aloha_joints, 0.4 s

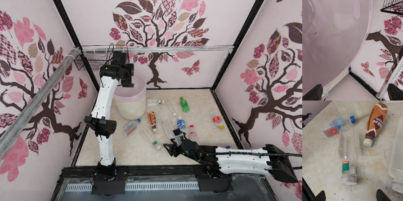R joints 72 51 16 2 19 34, 141 -53 123, 56 66 -51, 58 -75 -32, 65. L joints -13 117 147 -73 7 -97, 478 168 380, 68 -28 -67, 69 -5 72, 86. Camera -153 53 868, 66 0 -75, -2 -100 -1
[-0.232, 2.036, 2.559, -1.271, 0.128, -1.690, 0.96, 1.249, 0.885, 0.277, 0.039, 0.325, 0.587, 0.73]

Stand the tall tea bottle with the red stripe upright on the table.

[-0.238, 1.970, 2.490, -1.202, 0.121, -1.723, 0.97, 1.269, 0.988, 0.271, 0.194, 0.348, 0.597, 0.73]
